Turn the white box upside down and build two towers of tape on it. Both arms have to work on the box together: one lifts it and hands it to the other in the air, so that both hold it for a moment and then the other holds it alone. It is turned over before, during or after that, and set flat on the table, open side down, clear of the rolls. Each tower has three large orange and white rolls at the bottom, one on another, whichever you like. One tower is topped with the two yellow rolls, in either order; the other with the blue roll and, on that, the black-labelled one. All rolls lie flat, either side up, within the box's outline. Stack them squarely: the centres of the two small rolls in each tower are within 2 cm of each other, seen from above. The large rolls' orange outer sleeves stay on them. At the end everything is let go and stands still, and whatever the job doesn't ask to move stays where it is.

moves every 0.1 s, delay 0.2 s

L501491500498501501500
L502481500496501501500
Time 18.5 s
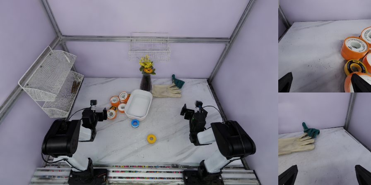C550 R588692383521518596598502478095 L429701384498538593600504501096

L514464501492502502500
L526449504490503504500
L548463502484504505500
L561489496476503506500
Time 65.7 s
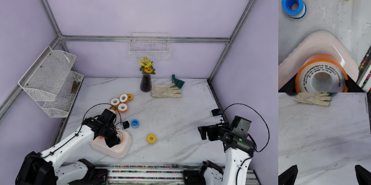C550 R592677338488571569599501517095 L467700332530594516544501410067

hold
hold
hold
hold
hold
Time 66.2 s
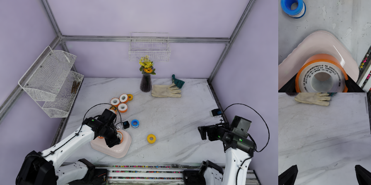C550 R592677338488571569599501517095 L467700332530594515544501410067

hold
L500500501500501500530
L500500501500501500530
L500499500500500500520
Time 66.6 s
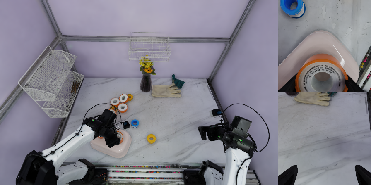C550 R592677338488571569599501517095 L467701332530594515543501410076

hold
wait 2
L500488500
L500477500
L497459508502495499500
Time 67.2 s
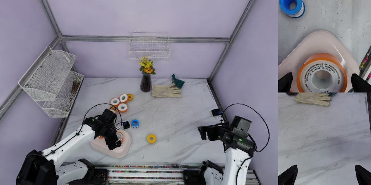C550 R592677338488571569599501517095 L467701332530594515542501409095

L494447513504490499500
L483458530505483498500
L474475545505478498500
L466494556505474499500
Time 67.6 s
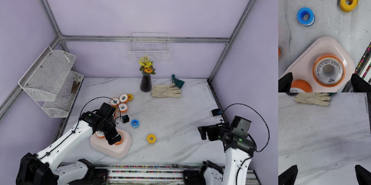C550 R592677338488571569599501517095 L467685338532592523548505413095

L469501564506475499500
L472507569510475498500
L474510573513474497500
L477525565514474497500
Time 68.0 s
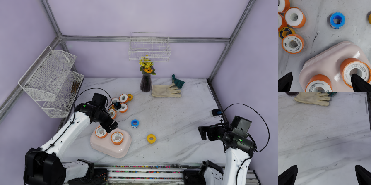C550 R592677338488571569599501517095 L456686355525591532570506429095

L481538557514474497500
L486540540512478498500
L489534532511481498500
L493514526511486498500
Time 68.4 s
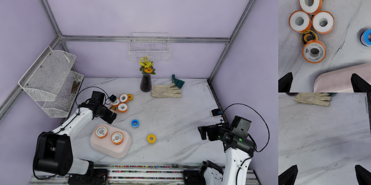C550 R592677338488571569599501517095 L451699370518588544585509448095

L495502520510491499500
L496497514507494500500
L497499508504496500500
L497502503502497500500
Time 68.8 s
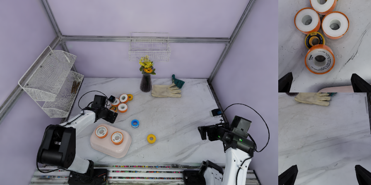C550 R592677338488571569599501517095 L450702375515584552589511456095

L497503502501497501500
L497503500
L498502500
L499502500
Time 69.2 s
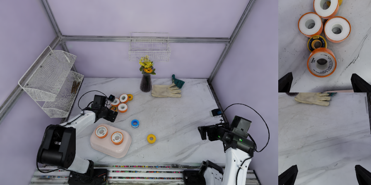C550 R592677338488571569599501517095 L449702376514583554590511459095

L500502499
L501502499
L501502499
hold
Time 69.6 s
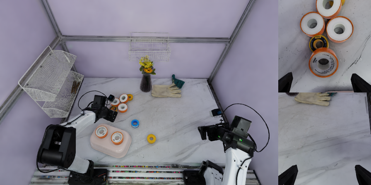C550 R592677338488571569599501517095 L449702376513583555591512460095

hold
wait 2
L501505501494500502500
L501511503489499504500
L501514505485498506500
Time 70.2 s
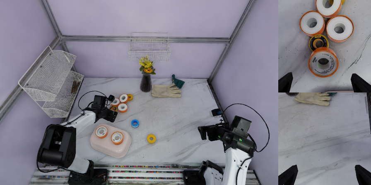C550 R592677338488571569599501517095 L449703376513583554591512460095

L501511505484498507500
L501516506488498505500
L500522506491499504500
L499524505494499502500
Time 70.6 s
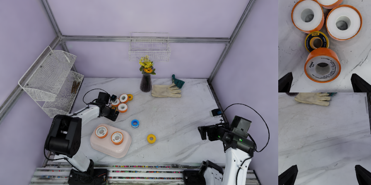C550 R592677338488571569599501517095 L449709379507591541591511459095

L501519507
L502506510
L502498511503500500500
L501495509
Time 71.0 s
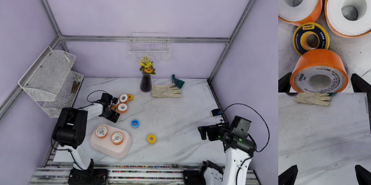C550 R592677338488571569599501517095 L449718379505594534591510459095

L501495507
L501495505
L501496505
L501496504
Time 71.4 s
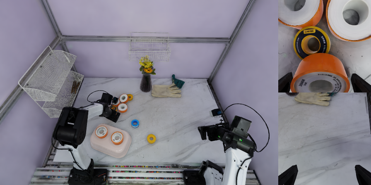C550 R592677338488571569599501517095 L449717380505593536591511459095

L501497503
hold
hold
L500501498
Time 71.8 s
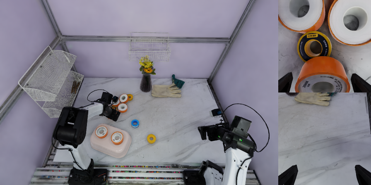C550 R592677338488571569599501517095 L449716381505593537591511459095

L500501498
hold
hold
hold
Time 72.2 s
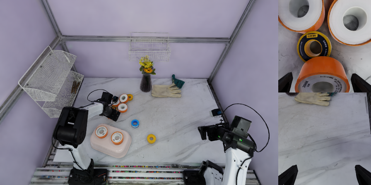C550 R592677338488571569599501517095 L449716381505593537591511459095

hold
hold
L500500500500500500464
L500500500500500500464
L500500500500500500481
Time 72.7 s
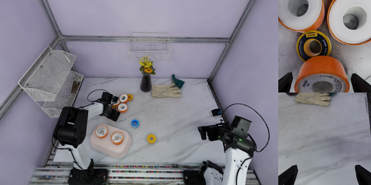C550 R592677338488571569599501517095 L449716381505593536591511459079

L500500500500500500491
L500500500500500500492
L500500500500500500492
L500489500
L500478500
L500456498498500500490
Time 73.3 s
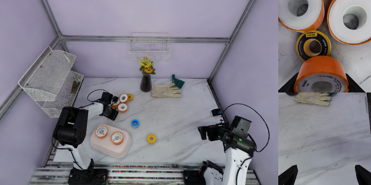C550 R592677338488571569599501517095 L449716381505593536591511459067

L499436495495500500490
L497421479491500501490
L494417461487500501490
L489439429480500502490
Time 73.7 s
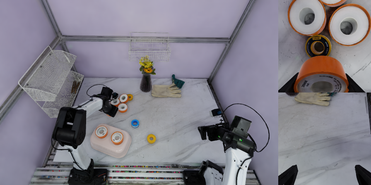C550 R592677338488571569599501517095 L450701383505594534591510459067

L486461408476500503490
L484485396474500503490
L485497396475500503490
L487504411479500502490
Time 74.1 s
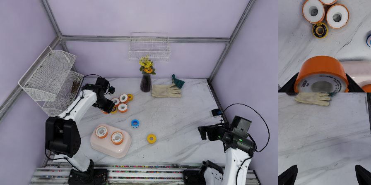C550 R592677338488571569599501517095 L446684366502598520590507458067

L490505428483500501490
L495503456489499500490
L498502474494499499490
L500501484496499499490
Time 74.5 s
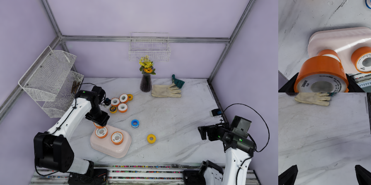C550 R592677338488571569599501517095 L442684345499600504590503457067

L500501487497499499490
L500501488
L501501488
L501500490
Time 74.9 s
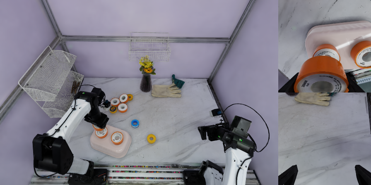C550 R592677338488571569599501517095 L442685343498600501590502457067

L501499494
L501499497
hold
hold
